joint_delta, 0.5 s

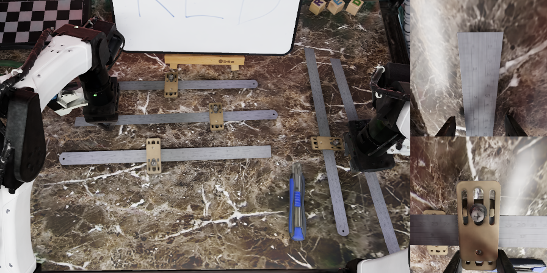R joints -8 93 61 -61 -1 75, 260 -341 76, -5 1 -100, -99 -11 5, 31. L joints -15 132 101 -68 2 -108, 384 189 17, -16 -1 -99, 99 3 -16, 48. Camera 3 -14 839, 38 -2 -93, -1 -100 2

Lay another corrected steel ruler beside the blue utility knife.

R477532458593499523469 L500506504495498499499
